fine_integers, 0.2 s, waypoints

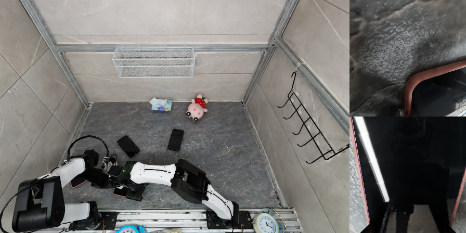R 121 110 24, -1 -1 -100, 98 -20 0, 59. L 150 250 18, -10 -46 -88, -15 -87 47, 12. Camera -117 -57 888, 64 -1 -77, -1 -100 0
12072,11048,2446,24290,19874,-145,5860,14953,25017,1768,26483,-2364,-801,1233

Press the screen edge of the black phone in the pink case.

12149,10693,3131,24221,19814,-308,7246,14554,24982,2246,26937,-2569,-759,1221
